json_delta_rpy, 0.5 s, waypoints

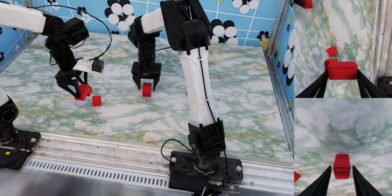R 309 -82 37, -1 -1 -100, 6 -100 1, 49. L 192 124 90, -1 -29 -96, -100 1 1, 62. Camera -537 -229 687, 76 13 -63, 17 -98 0

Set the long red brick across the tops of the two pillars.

{"right": {"position": {"x": 3.5, "y": -3.7, "z": 40.0}, "rotation": {"roll": 0.5, "pitch": -0.5, "yaw": 0.5}, "grip": 0.54}, "left": {"position": {"x": 10.0, "y": -44.4, "z": -0.3}, "rotation": {"roll": 0.6, "pitch": -0.6, "yaw": 19.3}, "grip": 0.23}}
